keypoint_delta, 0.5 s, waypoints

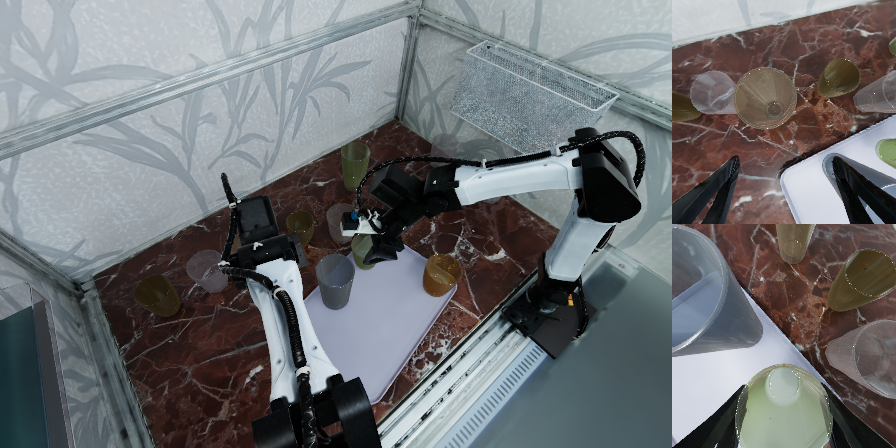R 70 656 422, -55 83 -7, -14 -1 99, 72. L -143 589 345, -21 85 48, 91 -1 41, 94. Camera 759, 0 80 60, 100 0 0

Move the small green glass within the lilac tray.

R487508493495497502497498493 L480497507488494514486492497
